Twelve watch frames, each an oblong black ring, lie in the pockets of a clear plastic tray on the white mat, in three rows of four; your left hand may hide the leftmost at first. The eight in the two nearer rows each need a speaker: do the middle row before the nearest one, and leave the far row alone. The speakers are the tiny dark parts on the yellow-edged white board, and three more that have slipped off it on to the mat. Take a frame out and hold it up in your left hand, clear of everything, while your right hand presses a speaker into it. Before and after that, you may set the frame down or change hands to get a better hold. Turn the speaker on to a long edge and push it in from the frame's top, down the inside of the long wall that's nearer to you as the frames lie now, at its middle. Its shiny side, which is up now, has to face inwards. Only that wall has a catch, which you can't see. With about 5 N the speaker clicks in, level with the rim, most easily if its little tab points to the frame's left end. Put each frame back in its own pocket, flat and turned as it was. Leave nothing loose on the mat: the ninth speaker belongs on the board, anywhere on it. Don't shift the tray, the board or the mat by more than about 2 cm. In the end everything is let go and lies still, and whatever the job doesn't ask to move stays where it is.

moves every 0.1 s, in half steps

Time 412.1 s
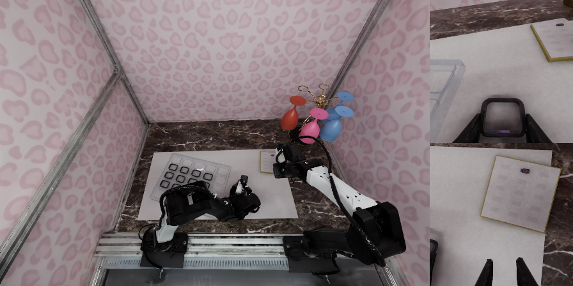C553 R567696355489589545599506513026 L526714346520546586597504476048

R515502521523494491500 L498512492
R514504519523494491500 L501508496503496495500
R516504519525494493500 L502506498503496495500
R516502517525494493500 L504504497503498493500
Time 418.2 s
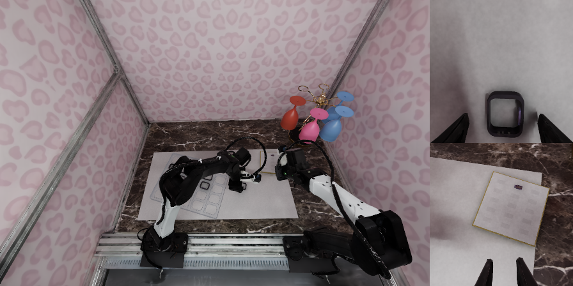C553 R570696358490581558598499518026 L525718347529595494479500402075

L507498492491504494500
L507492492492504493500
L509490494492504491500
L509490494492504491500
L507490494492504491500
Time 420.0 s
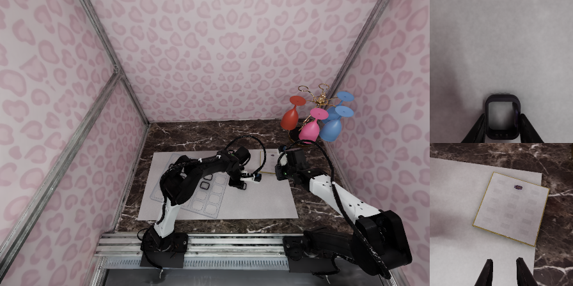C553 R570696358490581558598499518026 L527717346533594490478497403037

L498504498500500502464
L498504500500500502464
L498502500500500500464
L498486500
L498470500
L485442497502500500490
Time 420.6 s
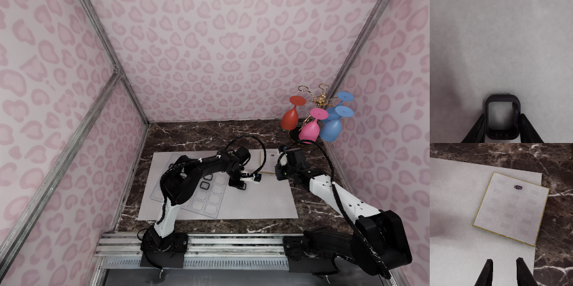C553 R570696358490581558598499518026 L526716346532594489478496403037

L477418497504502499490
L449420492505504497490
L430424490509504494490
L421442486509504494490
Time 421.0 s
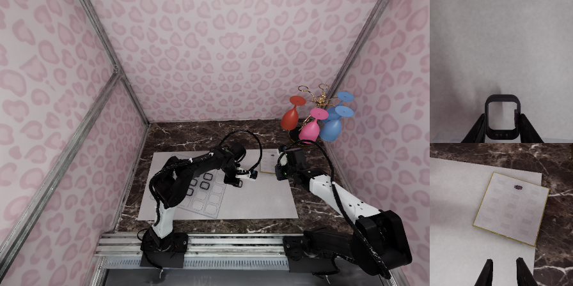C553 R570696358490581558598499518027 L519708346532594490477498403037

L413468477505506497490
L415482475505508497490
L419488476505508497490
L422484480507510494490
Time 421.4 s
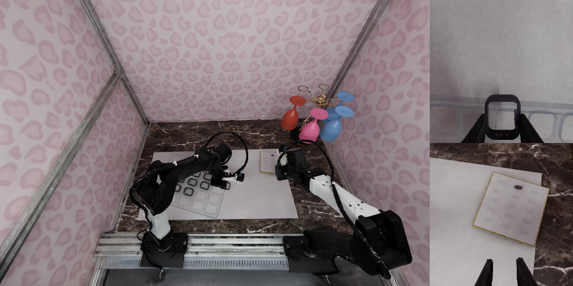C553 R570696358490581558598499518027 L504707343530595490476497403037

L427482483509510492490
L429484482508510490490
L428486478508510490490
L428488478508512490490
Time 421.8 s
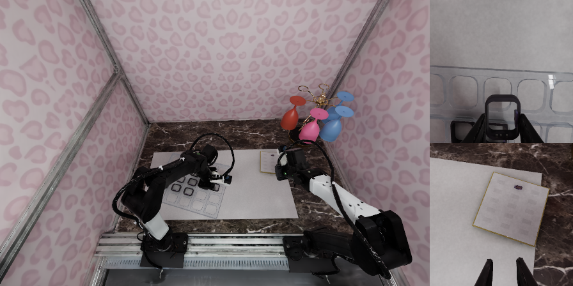C553 R570696358490581558598499518027 L490706340531595492475500403037

L441488480508512490490
L447490480508512490490
L455492481507510492490
L459494478505510493490
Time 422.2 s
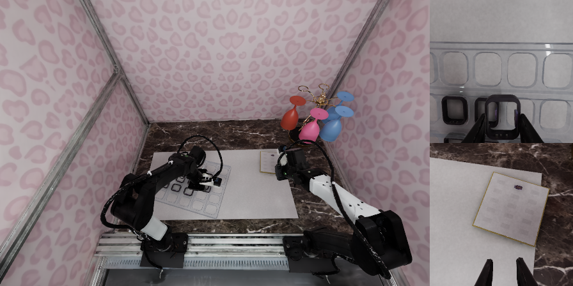C553 R570696358490581558598499518027 L480706339532595494472503404037

L474494481503508493490
L479500480501508494490
L486506481499506494490
L486508481499504494490
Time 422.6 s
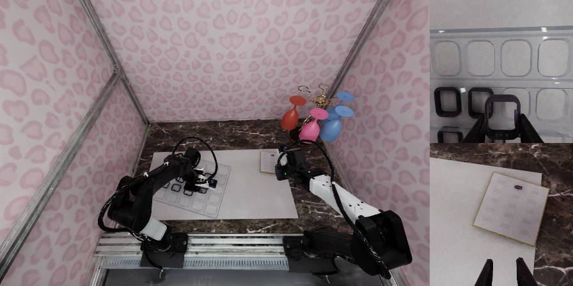C553 R570696358490581558598499518027 L477707338532594493470504405037

L490506484501504494490
L496502489503502493490
L500502492505502493490
L505504495505502493490
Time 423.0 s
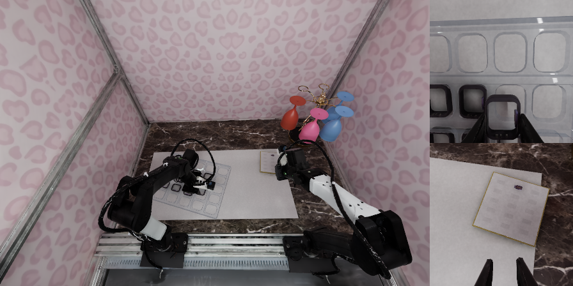C553 R570696358490581558598499518027 L474710337532595492469502405037

L507508494505502493490
L507504494503502493490
L507502494503500493490
L507498494503500493490
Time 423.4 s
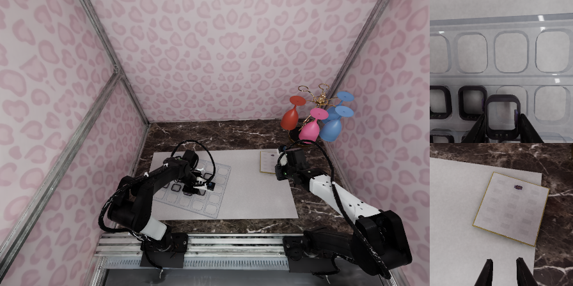C553 R570696358490581558598499518027 L474711337532594493469504405037

L505498493
L504498491
L504496491
L505494493
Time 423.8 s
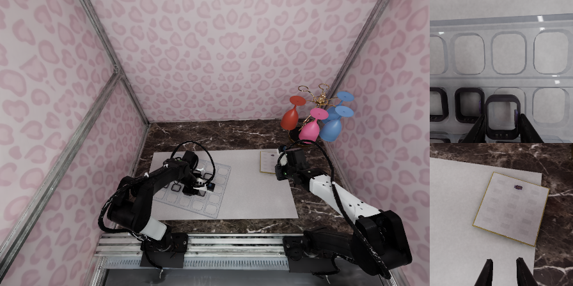C553 R570696358490581558598499518027 L475711336533594493469504405037

L504492499
L504494501
hold
hold
